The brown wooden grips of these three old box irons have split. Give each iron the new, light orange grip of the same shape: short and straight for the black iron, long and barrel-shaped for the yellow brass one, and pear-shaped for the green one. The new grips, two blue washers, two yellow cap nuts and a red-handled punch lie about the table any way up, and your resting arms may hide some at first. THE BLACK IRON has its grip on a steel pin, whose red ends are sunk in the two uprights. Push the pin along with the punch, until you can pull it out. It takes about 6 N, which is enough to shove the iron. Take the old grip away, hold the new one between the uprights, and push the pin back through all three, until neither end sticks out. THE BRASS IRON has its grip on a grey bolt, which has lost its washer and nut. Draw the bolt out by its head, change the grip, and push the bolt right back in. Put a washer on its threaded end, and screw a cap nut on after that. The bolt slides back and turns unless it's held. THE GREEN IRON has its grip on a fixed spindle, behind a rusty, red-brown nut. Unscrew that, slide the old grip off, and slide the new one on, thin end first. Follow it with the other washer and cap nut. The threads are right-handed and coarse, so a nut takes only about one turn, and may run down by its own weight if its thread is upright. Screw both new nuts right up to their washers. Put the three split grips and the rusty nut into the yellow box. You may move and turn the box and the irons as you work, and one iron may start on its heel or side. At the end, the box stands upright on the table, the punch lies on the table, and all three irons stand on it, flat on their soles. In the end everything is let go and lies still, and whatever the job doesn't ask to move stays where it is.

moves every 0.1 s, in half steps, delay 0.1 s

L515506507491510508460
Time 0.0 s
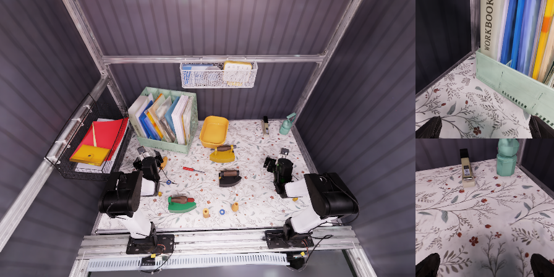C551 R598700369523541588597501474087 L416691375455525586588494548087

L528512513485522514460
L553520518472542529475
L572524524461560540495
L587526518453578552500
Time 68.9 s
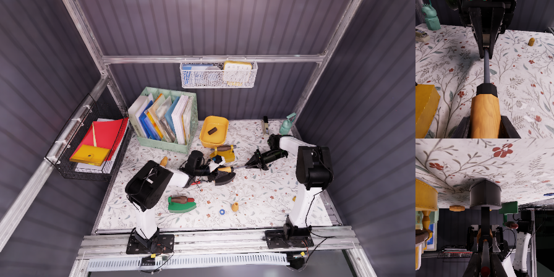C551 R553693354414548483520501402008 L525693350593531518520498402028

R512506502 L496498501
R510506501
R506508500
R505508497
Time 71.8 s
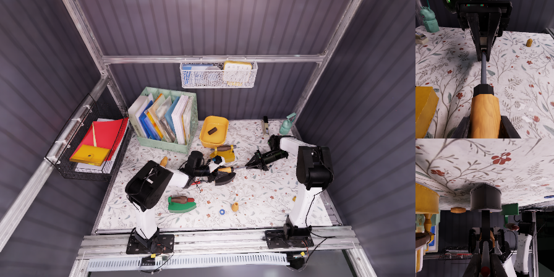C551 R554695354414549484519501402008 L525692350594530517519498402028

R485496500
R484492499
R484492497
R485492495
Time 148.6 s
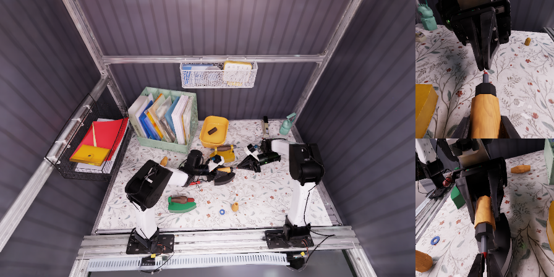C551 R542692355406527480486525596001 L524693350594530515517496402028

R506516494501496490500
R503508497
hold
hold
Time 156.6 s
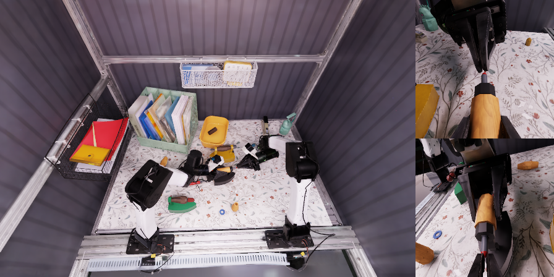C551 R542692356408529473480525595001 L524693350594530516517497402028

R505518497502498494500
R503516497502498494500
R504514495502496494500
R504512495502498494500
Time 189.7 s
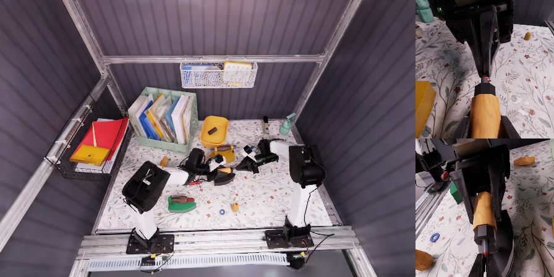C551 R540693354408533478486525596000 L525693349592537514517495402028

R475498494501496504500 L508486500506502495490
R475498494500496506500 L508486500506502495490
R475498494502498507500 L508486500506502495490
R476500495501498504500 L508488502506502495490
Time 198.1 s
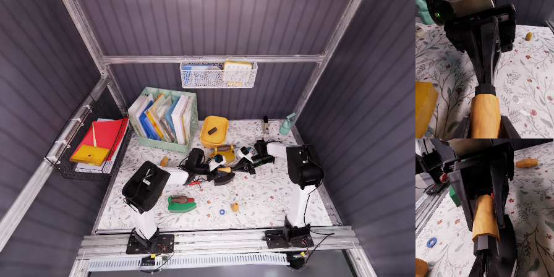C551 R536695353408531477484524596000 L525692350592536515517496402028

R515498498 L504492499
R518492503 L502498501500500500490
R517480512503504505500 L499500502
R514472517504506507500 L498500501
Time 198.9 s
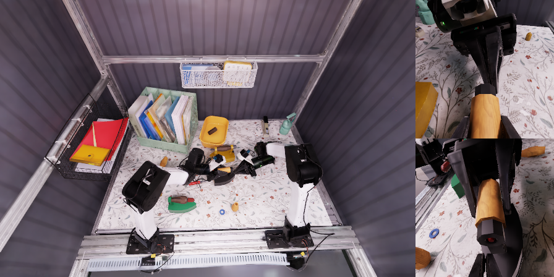C551 R538699351410535474483526595000 L525692350592536515517496402028

R507468519503506509500
R505470516503506509500
R501474509501504509500
R499480504500502506500
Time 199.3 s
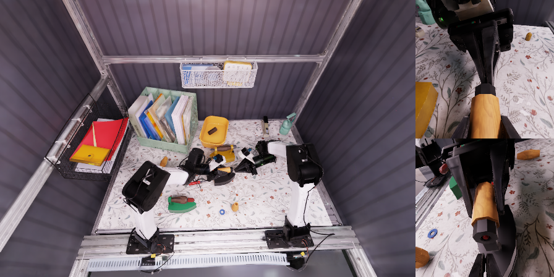C551 R539697353409534476484525595000 L525692350592536515517496402028

R498484501
R498488501
R499492502
R500494500
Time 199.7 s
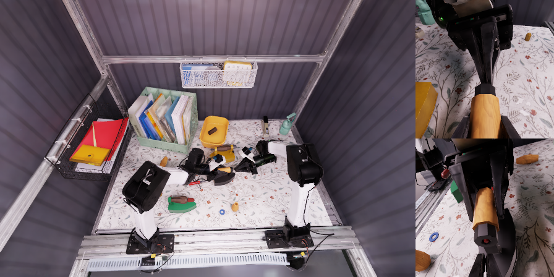C551 R539696354408532476484526595000 L525692350592536514517496401028

R500494500
R500496500
hold
hold
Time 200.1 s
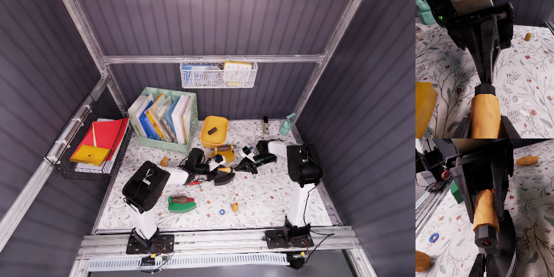C551 R539695354408532476484525596000 L525692350592536514517496401028

hold
hold
R499502498488504492530
R497504495475508486530
R497502491458512475520
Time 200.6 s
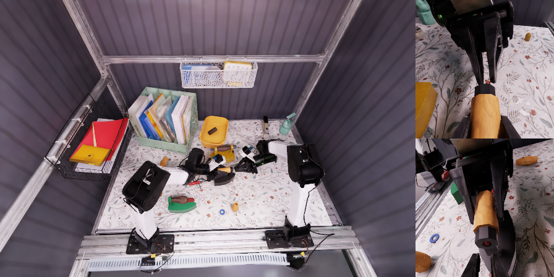C551 R539694354408532477485527595019 L525692350592536514517496401028

R498504485446516465500
R500506481436518457500
R497504476431520452500
R496504478431518452500
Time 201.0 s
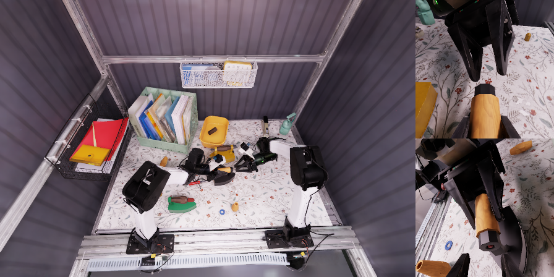C551 R539692353410538476498550587029 L525692350592536514517496401028

R497502482434518455500
R497502491452512465500
R499504491466508473500
R499508491479504481500
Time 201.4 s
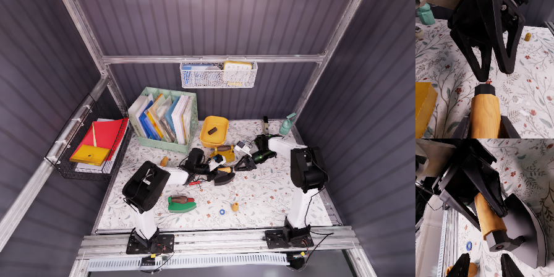C551 R538690351415545472514570570029 L525692350592536514517496401028

R500512494488502486500
R499512496493500489500
R499510496499498491500
R499510498499498491500
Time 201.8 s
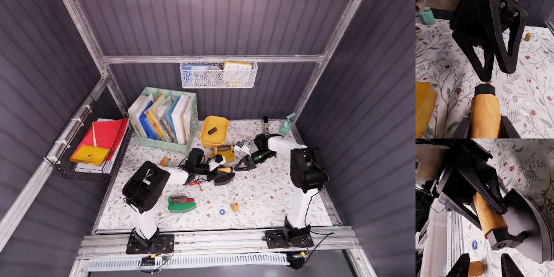C551 R538690350417547470519574564029 L525692350592536514517496401028

R499508498500498494500
R500506500
hold
hold
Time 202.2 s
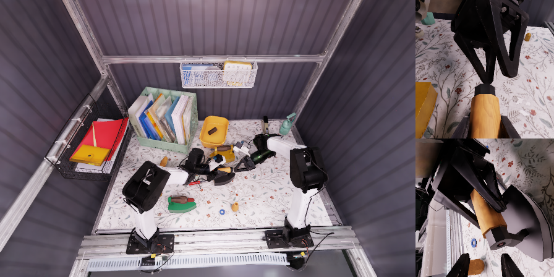C551 R538691350418549469521574564029 L525692350592536514517496401028

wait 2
R496500501
R493502502
R491502501502498501500
R491502501
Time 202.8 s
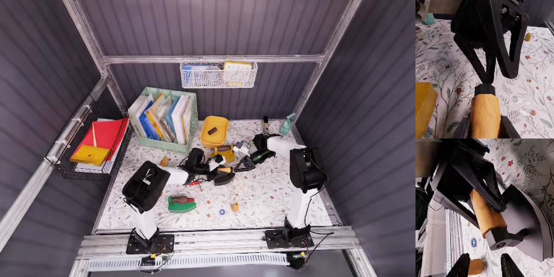C551 R537691350419549469521574564029 L525692350592536514517496401028

R495502503
R497502503
R496502505
R496502505
R494502505
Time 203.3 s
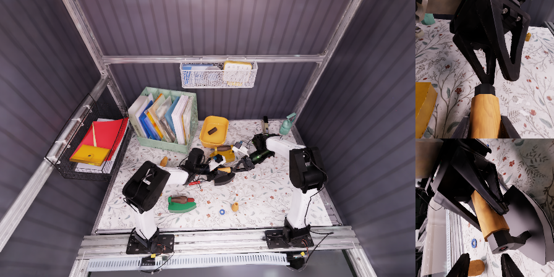C551 R537691350419549468520574564029 L525692350592536514517496401028

R493504502
R493504502
R496504501
R498504501
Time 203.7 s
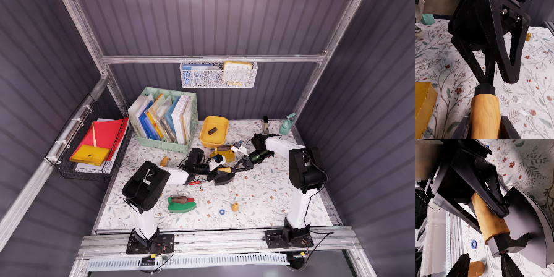C551 R536691350419550468520574564029 L525692350592536514517496401028

hold
hold
hold
hold
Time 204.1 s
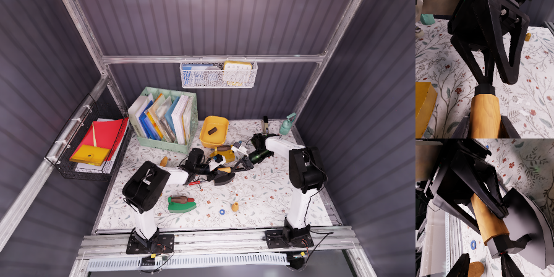C551 R536691350419550469520574565029 L525692350592536514517496401028

hold
hold
R501502496
R501502496
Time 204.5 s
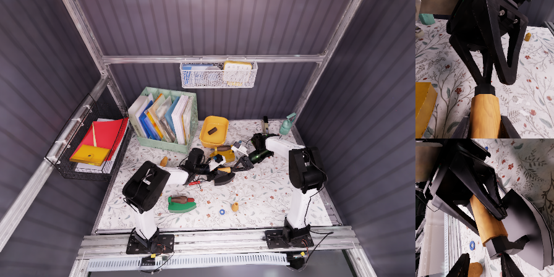C551 R536691350419550469520573565029 L525692350592536514517496401028

R501502496
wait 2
R499500498 L507492498502502499490
L514484496506504495490
L518474497511506493490
R497500497 L524464497514508490490
R491494495496498505500 L531454495519510487490
R483488493497498510500 L538444493522512484490
R474480488496496513500 L542438492524512482490
R465474485494496519500 L549432492527514481490
R457466483495494524500 L549432492527514481490
R448460480494492527500 L547432491525514480490
R442456476495492530500 L547432491525514480490
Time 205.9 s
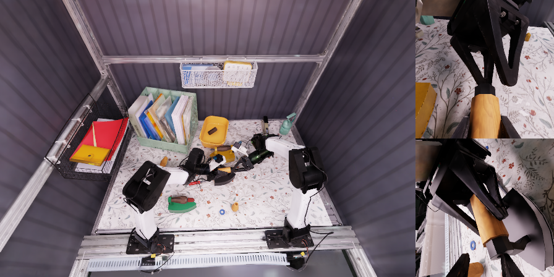C551 R536692350419549469520574565029 L525692350592536514516496401028

R435452474494490534500 L547432491525514480490
R435452474494490534500 L547432491527514481490
R437452474496490534500 L547432491527514481490
R437452474496490532500 L547432491525514480490
R437452474496490532500 L547432491525514480490
R442456476497490530500 L542436494524512482490
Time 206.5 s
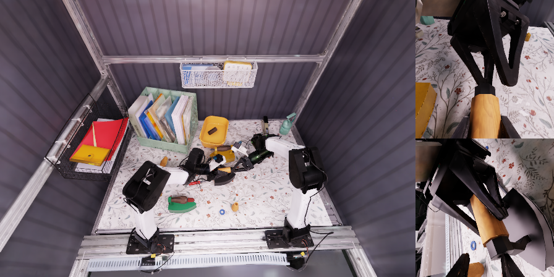C551 R536692350419549469520574564029 L525692350592536514516496401028

R448460478498490529500 L539440497522512484490
R455466482497492522500 L532448497519510485490
R465474485499494518500 L528454498516508488490
R474480490500494515500 L521464498514506490490
R481488492500496508500 L516470501511504493490
R491492495500496506500 L512478502508502494490
R497496497501498502500 L508484502507502496490
R499498498 L506486502505500497490
R504498499 L503490503
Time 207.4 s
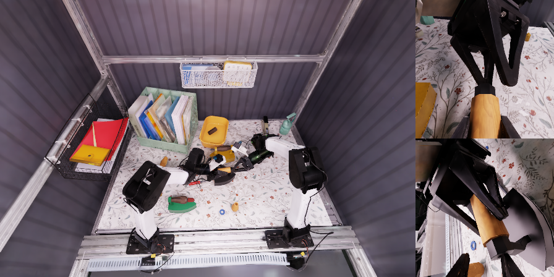C551 R536692350419549469520574564029 L525692350592536514516496401028

R511500499500498500500 L499494502502500499490
R515500500 L497498503502498501490
R515500500 L497498503
R515500505 L497500503
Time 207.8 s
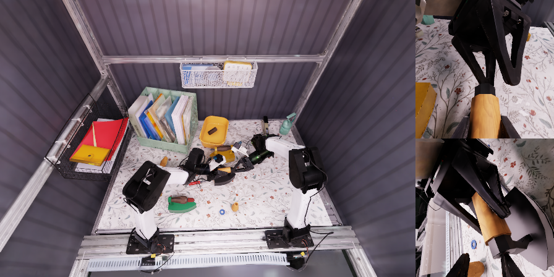C551 R536691349419549468519574565029 L525692350592536514516496401028

R520502510 L495500503
R517502512 L497500503
R513504512
R507504512
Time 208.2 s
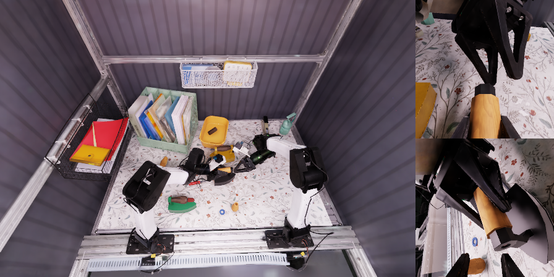C551 R537691349419549468519574564029 L525692350592536514516496401028

R506504514
R506504514
R506504514
R505504512
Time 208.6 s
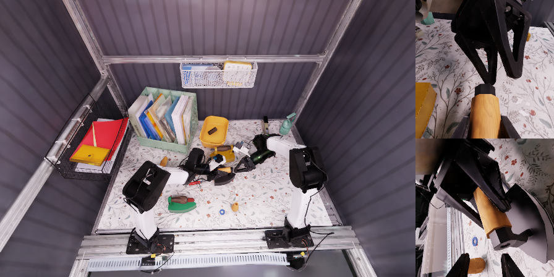C551 R538691349419548468519574564029 L525692350592536514516496401028

R505504506
R503502503
hold
hold
